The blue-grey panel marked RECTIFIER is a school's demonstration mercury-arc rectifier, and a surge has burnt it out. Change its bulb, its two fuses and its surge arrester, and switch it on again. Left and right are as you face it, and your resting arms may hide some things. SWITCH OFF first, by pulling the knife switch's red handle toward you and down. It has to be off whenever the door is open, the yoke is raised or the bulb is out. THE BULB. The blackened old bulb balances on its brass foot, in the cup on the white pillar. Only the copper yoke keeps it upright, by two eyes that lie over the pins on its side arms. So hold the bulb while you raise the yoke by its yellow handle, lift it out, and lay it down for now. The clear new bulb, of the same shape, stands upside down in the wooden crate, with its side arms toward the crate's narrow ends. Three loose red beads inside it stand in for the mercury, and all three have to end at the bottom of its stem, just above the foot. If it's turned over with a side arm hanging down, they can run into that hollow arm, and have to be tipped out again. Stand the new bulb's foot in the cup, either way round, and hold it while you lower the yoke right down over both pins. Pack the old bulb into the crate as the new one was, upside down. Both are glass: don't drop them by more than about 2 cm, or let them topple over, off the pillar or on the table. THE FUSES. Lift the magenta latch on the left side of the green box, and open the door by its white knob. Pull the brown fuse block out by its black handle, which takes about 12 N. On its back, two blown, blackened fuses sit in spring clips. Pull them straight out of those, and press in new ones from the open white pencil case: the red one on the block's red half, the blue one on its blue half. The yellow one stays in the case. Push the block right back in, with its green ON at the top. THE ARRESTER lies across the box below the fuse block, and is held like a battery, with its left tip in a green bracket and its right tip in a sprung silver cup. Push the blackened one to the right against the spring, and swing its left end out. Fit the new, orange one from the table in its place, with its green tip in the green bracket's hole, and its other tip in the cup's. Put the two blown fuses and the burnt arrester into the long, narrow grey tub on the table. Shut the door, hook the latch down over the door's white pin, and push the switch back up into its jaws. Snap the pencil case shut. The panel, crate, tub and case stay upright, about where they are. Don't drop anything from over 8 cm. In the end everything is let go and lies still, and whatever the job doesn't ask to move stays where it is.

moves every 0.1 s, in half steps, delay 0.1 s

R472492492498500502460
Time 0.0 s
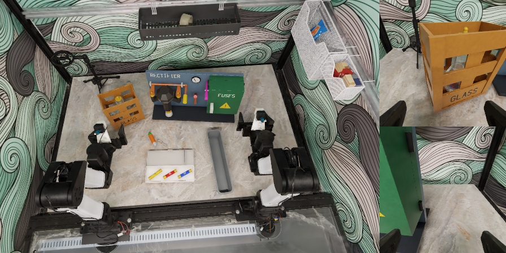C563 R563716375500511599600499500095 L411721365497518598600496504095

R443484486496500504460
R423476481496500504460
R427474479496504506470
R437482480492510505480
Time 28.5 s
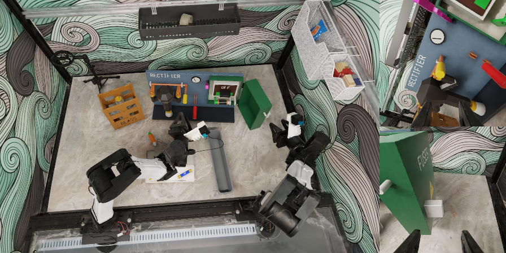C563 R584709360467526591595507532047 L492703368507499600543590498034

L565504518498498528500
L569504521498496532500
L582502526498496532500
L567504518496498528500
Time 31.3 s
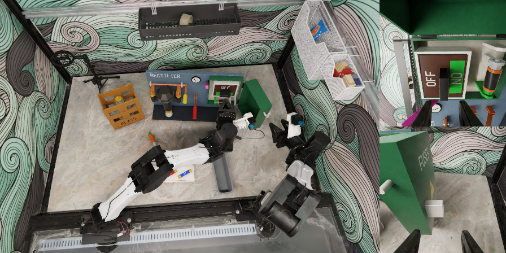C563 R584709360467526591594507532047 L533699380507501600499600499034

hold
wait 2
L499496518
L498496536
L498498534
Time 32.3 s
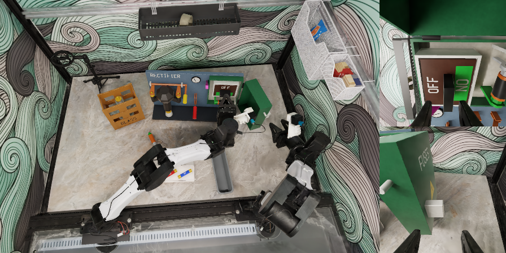C563 R584709360467526591594507532047 L533698385505500600501600500034

L500506528
L500504528
L501506522
L498508524
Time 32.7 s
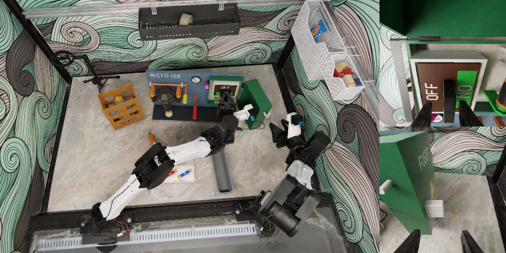C563 R584709360467526591594507532047 L533698388505500600500600500034

L500506524
L500506526
L499506520
L499506514
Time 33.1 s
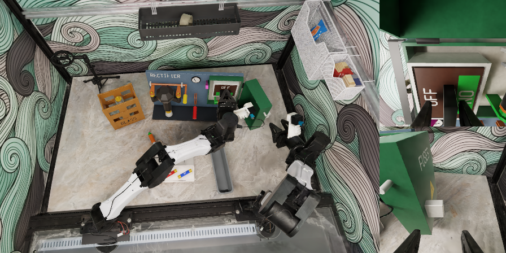C563 R584709360467526591594507532047 L534698390505500600500600500034

L499506510
L499506510
L499506510
L499506510
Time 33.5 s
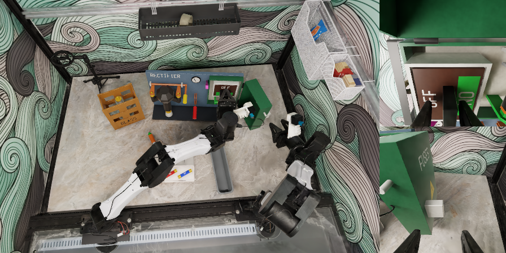C563 R584709360467526591594507532047 L534698391505500600500600500034

L497504508
L498502506
hold
hold
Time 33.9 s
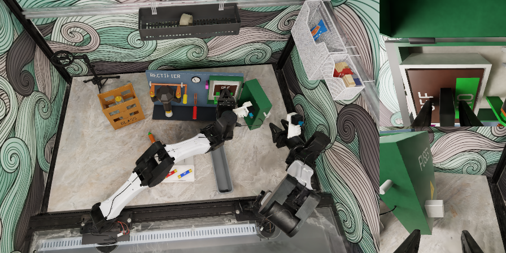C563 R584709360467526591594507532047 L533698392506500600499600500034

hold
hold
L500500500500500498466
L500500500500500498466
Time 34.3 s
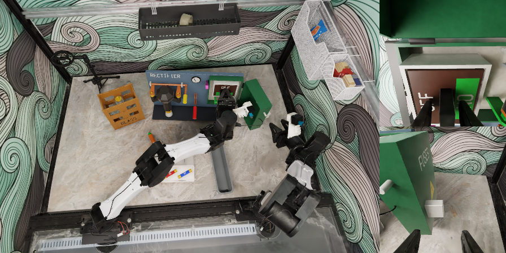C563 R584709360467526591594507532047 L533698392506500600499600500024

L500500500502500498487
L500500500502500498488
L500500500502500498488
hold
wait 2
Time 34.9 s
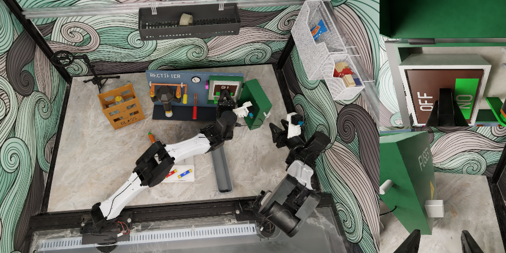C563 R584709360467526591594507532047 L533699392506500600500600500013

hold
L501498478
L507496456
L505496448
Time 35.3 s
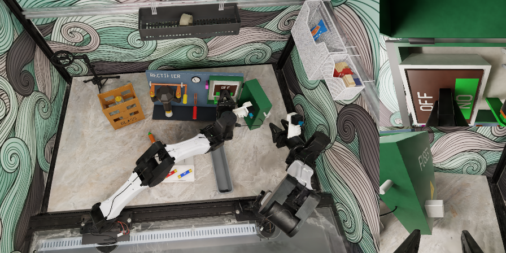C563 R584709360467526591594507532047 L533699392507499600501600501013

L504496440
L504494434494498502490
L504494434494496502490
L503492430494498502490
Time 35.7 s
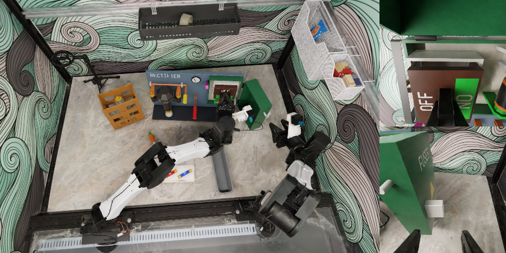C563 R584708360467526591594507532047 L533699387507497600501600503013

L497490428494498502490
L493490417492500501490
L490486413492500499490
L485472427487498487490
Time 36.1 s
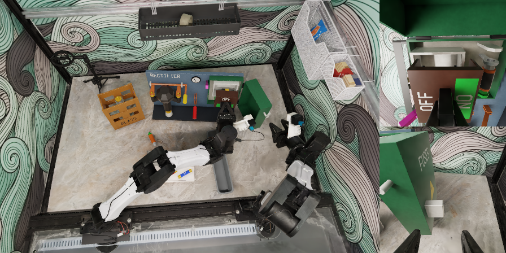C563 R584708360467526591594507532047 L534704377508501600496600499013

L479434447484496469490
L472404468477494452490
L465398482472492446490
L465412486466492446490
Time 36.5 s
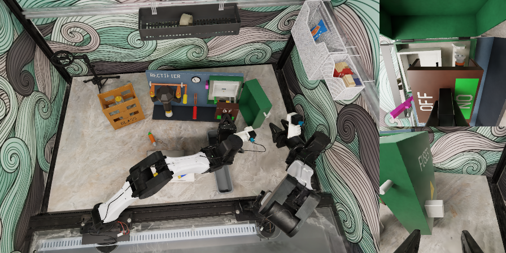C563 R584708360467526591594507532047 L534707369510513599499599487013

L471430486461494447490
L473442486459494451490
L471446482457496451490
L471440480457496451490
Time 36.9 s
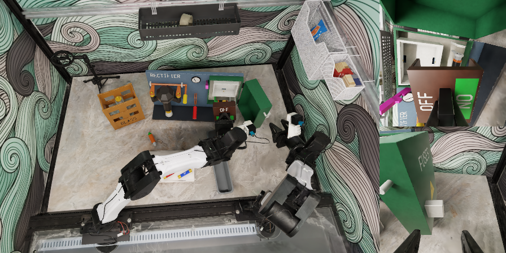C563 R584708360467526591594507532047 L532705367512531594518593467013

L471432480457496449490
L473424480459494447490
L473420478461494447490
L474420476461494449490
